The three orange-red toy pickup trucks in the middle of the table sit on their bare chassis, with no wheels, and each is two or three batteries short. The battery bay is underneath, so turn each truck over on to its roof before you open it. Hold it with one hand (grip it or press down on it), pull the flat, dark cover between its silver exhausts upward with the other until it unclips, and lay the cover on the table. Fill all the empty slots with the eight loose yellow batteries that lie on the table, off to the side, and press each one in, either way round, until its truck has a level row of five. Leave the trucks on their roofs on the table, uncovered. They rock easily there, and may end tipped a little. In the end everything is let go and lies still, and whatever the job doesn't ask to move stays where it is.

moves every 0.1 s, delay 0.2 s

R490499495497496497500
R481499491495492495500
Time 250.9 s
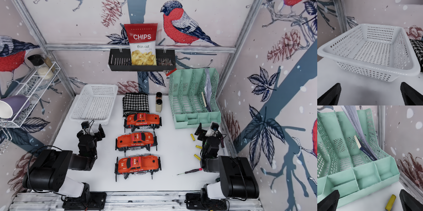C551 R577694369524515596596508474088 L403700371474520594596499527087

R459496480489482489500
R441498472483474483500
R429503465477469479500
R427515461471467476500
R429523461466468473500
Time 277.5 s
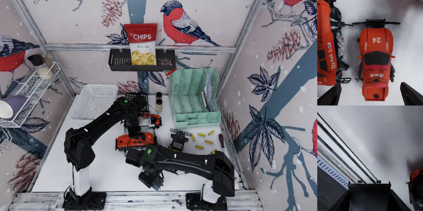C551 R494706296502600493549505587054 L475692355514599503512502401086

R489550509505466504490 L497503495
R490534507505475504490 L498502498
R492524506504481504490 L499502500
R495514504503488503490
R499509502502493501490
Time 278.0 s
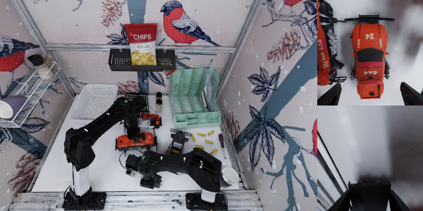C551 R492724298503600496515504599054 L474692353512599500512498401086

R501507501502497500490
R503507500
R504506500
R504506499
R504505499
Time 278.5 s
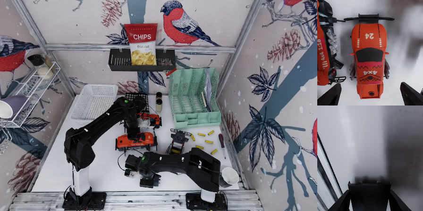C551 R490725299501600498508502600054 L474692353512599500512498401086

R502503500
R501502500
hold
hold
hold
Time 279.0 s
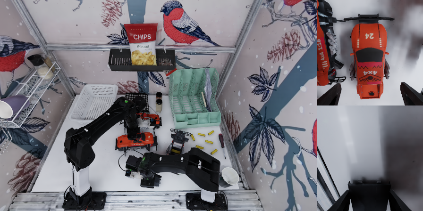C551 R491727299502600499508501600054 L474693353512599500512498401086

hold
R500501500500500500514 L501507501
R500503500500500500513 L501515501
R500502500500500500516 L501529501
R500500500500500500505 L502536503
R500492500 L503536505503499498500
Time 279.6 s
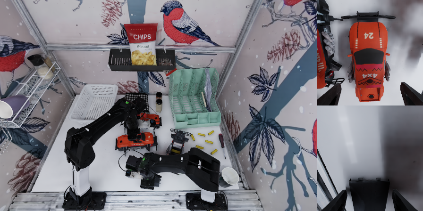C551 R491727299502600499508501600067 L473698352511599497512496401086

R500485500 L505532507504499497500
R500479500 L506521508505499496500
R498472500 L507513508505499496500
R496465501 L506504508504499497500
R497460501 L505499507503499497500
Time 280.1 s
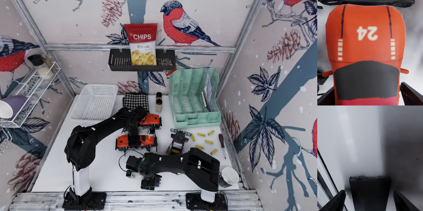C551 R492726299504600498508502600069 L472712351510599497512496401086

R499458501 L503497505
R501458500 L503497503
R504459501499502503500 L502497501
R505459501498504504500 L502497501
R506459502495511512500 L502497501501499499460
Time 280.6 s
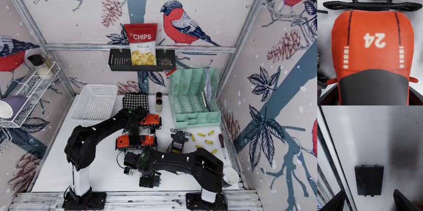C551 R491716300503600498508501600069 L473713352512599499512498401086

R505459503493518519500 L502498501501500499460
R505459503490523525505 L501498501501500500460
R504463501489525528505 L500498501500500500460
R500466502488525529500 L501491501501500499460
R498467503487525530500 L502484502502499498490
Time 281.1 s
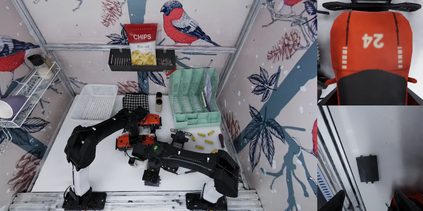C551 R495703302483598494526510596074 L474713353512599500513498401077

R496466506487525531500 L502469501504497495490
R496465507488525532500 L501453500506494492490
R497465508488525533505 L501442496507490488490
R498464510489525533505 L502434492507486484490
R498464512489525534500 L504436488505482480490
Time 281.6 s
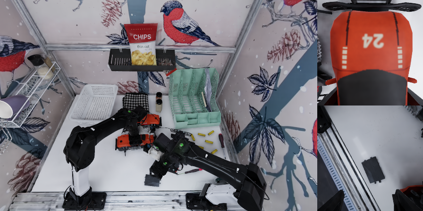C551 R499695305454589493548531582075 L473709352513599501516499401077

R498464514490524534500 L505444485502479478490
R499464516490523534500 L508456484498476476490
R501463517491523534500 L511463485495474474490
R502462518491523535505 L517466492493472471490
R503462519492523535505 L520465497492470468490
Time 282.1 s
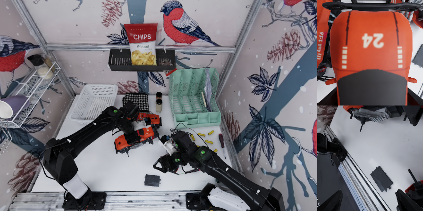C551 R504688311425566506558561553078 L475690346534593509541494409077

R504462520493523535505 L522464504492468465490
R505461522493523534500 L522463509491467462490
R507461523494523534500 L521462515490467460490
R509459524495523534500 L520460520490468458490
R511460524495524534500 L517458523491470457490
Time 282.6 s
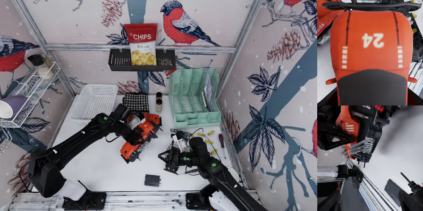C551 R509683319413540528547585524084 L479685343557581515567464436077

R512460525496524534500 L513456524492471455490
R514460526496526534500 L509453523494474455490
R517459528496527534500 L506450522496477455490
R517457529499523528500 L503447520498481457490
R518458529502518523500 L501446517500485458490
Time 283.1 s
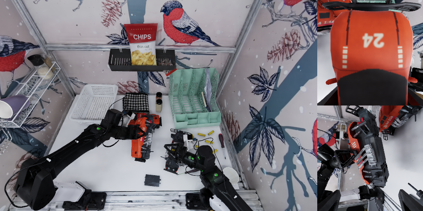C551 R513679326415518549523597504084 L480684348575560527566430473077

R514460528504511516500 L499447513501488461490
R511463527506506511500 L498449510503491463490
R499463523507502508500 L496451506504493465490
R489457519511499507500 L494452504505494466490
R480455512513498507500 L491453502506495469490
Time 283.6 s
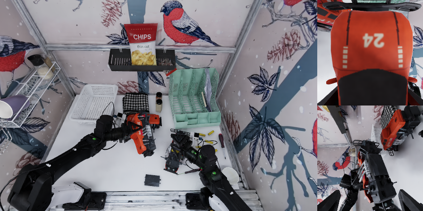C551 R519676337425511565506599491084 L477681352585536539539408501077

R475458507513499506500 L489452500507495471490
R478462503512500506500 L489451500510496476490
R485461505512502507500 L490452499512497480490
R488463507511503507500 L494455499514498485490
R485465507510503507500 L496459499515499489490
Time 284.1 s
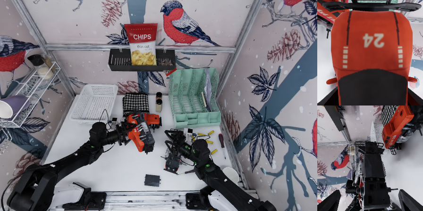C551 R510675340422511562507599491084 L473679353587516547510402515077

R482465506510502507500 L498463498515500492490
R481465506510502507500 L498466498514500494490
R482465507510503507500 L498469498514500495490
R482465507510503508500 L498470499513500495490
R487464506510503508500 L498473499513500496490
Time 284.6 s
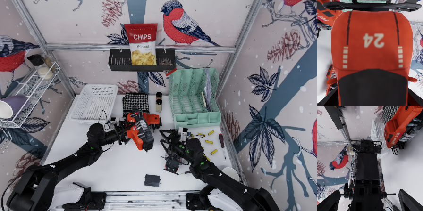C551 R503675341423512562508599492084 L473675352587510547504401513077

R491464506510503508500 L499479500510500497490
R495463505510502508500 L499486500507500498490
R496465504509501508500 L500491501505500499490
R497467503509501508500 L500495501
R497468502508500507500 L500498501
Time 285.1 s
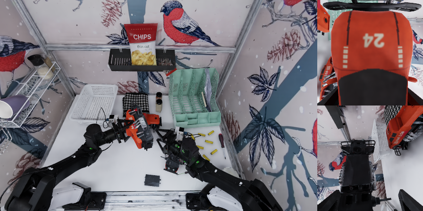C551 R500675343424510564508599493084 L472668352588502548500400503077

R497468502508500507500
R497468501508500507500
R498472501507500506500
R499480500505500505500
R501489499503500503500
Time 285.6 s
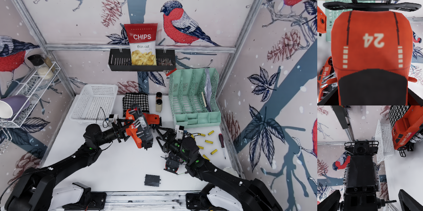C551 R499669343424504564504600498084 L472668352588501548500400502077

R501495499
hold
hold
R500503500
R500503500
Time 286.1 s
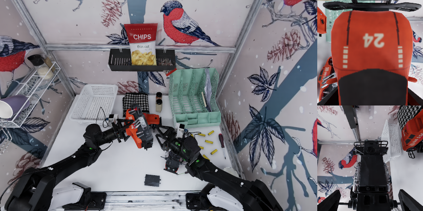C551 R499666343424500565501600501084 L472668352588501548500400501077

R500503500
R500503500
R500503500
R500503500
R500502500
R500503500
R500502500
R500502500
R500502500
R500502500
R500502500
R495504500499499501500
R489507501
R481507501499498503500
R476504501500498505500
R476496503502499506500
R478488504503501506500
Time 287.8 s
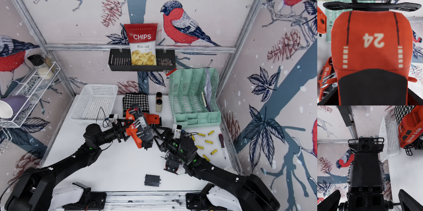C551 R495670343422503563502600498084 L473668352588501548500400502077

R481485502504500504500 L502500499
R483485498504498503500 L503500497
R484486495504496503500 L505500495
R485487493504494503500 L505501494500503500490
R486487492504493502500 L505501494499503500490
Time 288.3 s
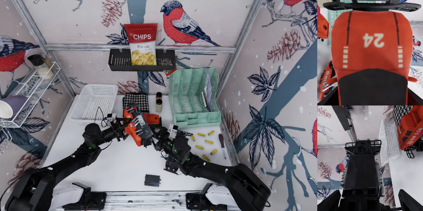C551 R492671347427502568499600496084 L470668355586501552500400502077

R486487491504493502500 L505501494499504500490
R486487491504493502500 L506501494499504500490
R486488491504493502500 L505501494499504500490
R486488491504493502500 L505502494499504500490
R486489491504493502500 L505502494499504500490
R486489491504493502500 L505502493499504500490
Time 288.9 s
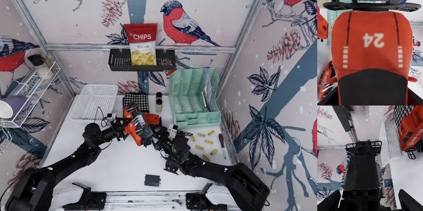C551 R491671347427501568498600496084 L470667355586501552500400502077

R486489491504493502500 L505503493500503500490
R487490491504492501500 L505503493500504501490
R487490491504492501500 L505503494500503501490
R487491490504492501500 L505504494499503501490
R487491490504492501500 L505504494499503501490
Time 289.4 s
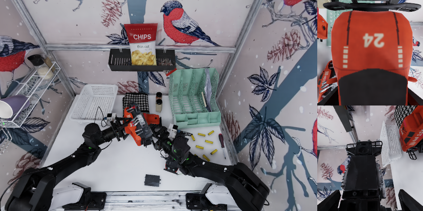C551 R491671347427500569498600497084 L470667355586500552500400501077

R495490490504492501500 L505504494499504501490
R504489489504492501500 L505504494499503501490
R509489488504492501500 L505504493499504501490
R515491489503494500500 L504504495499503501490
R515503495 L497502501
R511511499499500497500 L494502505500497500490
R507511501499501497500 L494502505500496500490
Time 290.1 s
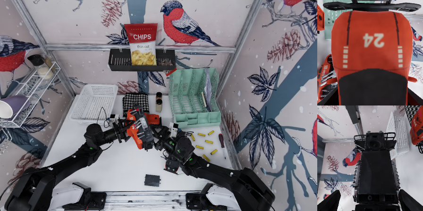C551 R493665343422495562494600501085 L474667351589501545500400502077

R507512501499502497500 L495501505500496500490
R507511503499503497500 L497501503
R508511503499503497500 L498501502
R507509503499503498500 L498501501
R505505502 L499501500
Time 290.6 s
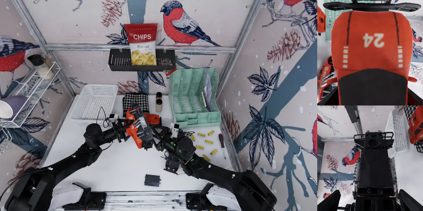C551 R493666343421496561495600500085 L473668352588501547500400502077

R502502501
hold
hold
hold
hold
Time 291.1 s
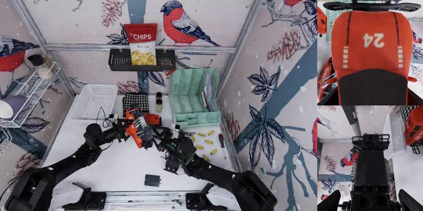C551 R494667343422497562497600500085 L473668353588502548501400502077

hold
hold
R497500501
R493500502
R489500503
R486500505
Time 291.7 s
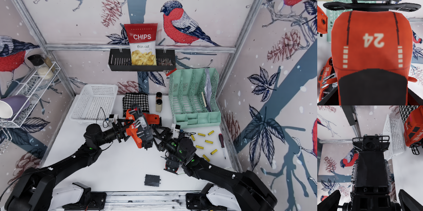C551 R494667343422498563497600500085 L473668352588502548501400502077

R483496504
R482489504502499503500
R485487503503499504500
R488488502503499504500
R490488501503499504500
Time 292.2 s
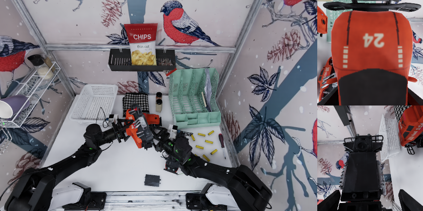C551 R491671345423502564499600497085 L472668353587502549501400502077

R490488500503498503500
R491488499502498503500
R491488499502497503500
R491488499502497503500
R491488499502497503500
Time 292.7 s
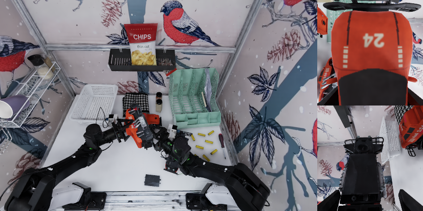C551 R491671345424501565499600497085 L472668353587502549501400502077

R491489498502497503500
R495494498501498502500
hold
hold
hold
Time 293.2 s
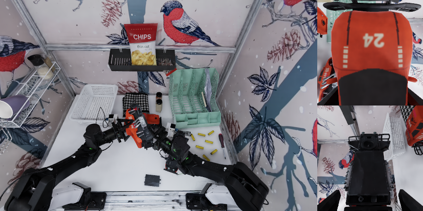C551 R488668345423498563497600499085 L472668353587501549500400502077

R500501501500500500460
R501501501500500500460
R501501501499500500460
R501501501499500500460
R501493500501500502460 L500506500498500501514
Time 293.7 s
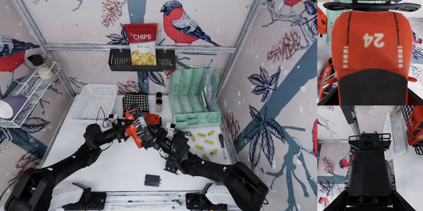C551 R488668345422497563496600500062 L472668352587502549501400502077

R501484500504500505460 L500511500496500501511
R501476499506500507490 L499516500494500502510
R502466499508501510490 L499523500491500503500
R502467500508501510490 L490522494491501503500
R502467500508501509490 L479521488491500503500
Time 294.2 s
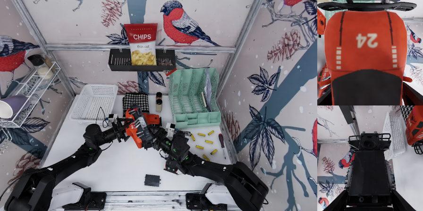C551 R488668345422498563497600499062 L472667352587501548500400501086

R502469500508501509490 L460518478492500502500
R502470500508501508490 L449514469492501501500
R503470500508501508490 L455513473487500503500
R502471500507501508490 L467513479480499506500
R499472498508501505490 L473516483472498509500
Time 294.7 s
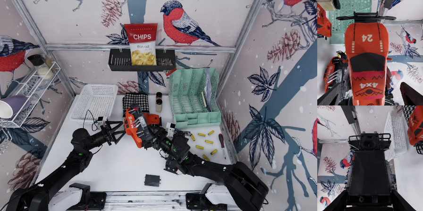C551 R488667345422496563495600500062 L458665347585499553500400498086

R495476495508501502490 L469515486469495512500
R485484487509501493490 L463517484467494515500
R478490482510502485490 L463523480465495517500
R467496475513503475490 L462524474464497519500
R462503473514506466490 L460520469465498521500
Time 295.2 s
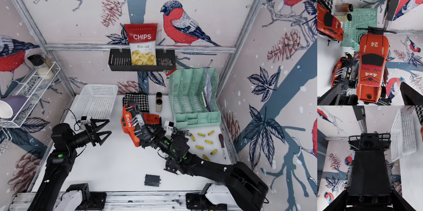C551 R483660341421491560495599509062 L443658344578518560513402513086

R458512472516508459490 L459520465465500523500
R458521474516510453490 L458517460465502524500
R459535477517511449490 L459519456466504525500
R461545478517512445490 L462520451467506525500
R469558480519512444490 L489531454468508523500
